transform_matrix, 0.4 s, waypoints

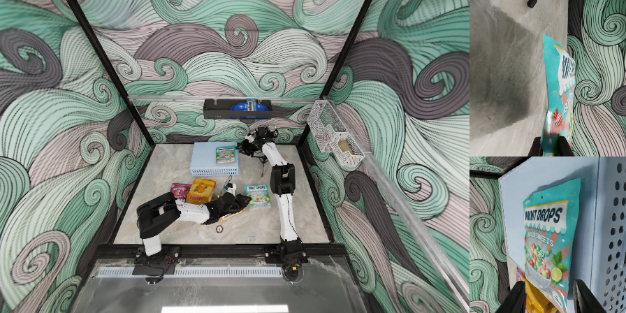R 565 -88 144, 29 78 -56, 0 -58 -81, 38. L 241 -134 107, 48 -79 -38, 3 -42 91, 9. Camera -118 -49 894, 64 -1 -77, -1 -100 1
right matrix: 0.957 -0.004 0.290 0.565 -0.238 -0.582 0.777 -0.088 0.166 -0.813 -0.558 0.144; gripper: 0.038
left matrix: 0.876 0.034 0.482 0.241 0.450 -0.416 -0.790 -0.134 0.174 0.909 -0.380 0.107; gripper: 0.009

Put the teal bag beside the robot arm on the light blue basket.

right matrix: 0.957 -0.005 0.289 0.565 -0.237 -0.583 0.777 -0.088 0.164 -0.813 -0.559 0.144
left matrix: 0.909 -0.027 0.416 0.351 0.386 -0.326 -0.863 -0.024 0.159 0.945 -0.286 0.145; gripper: 0.000
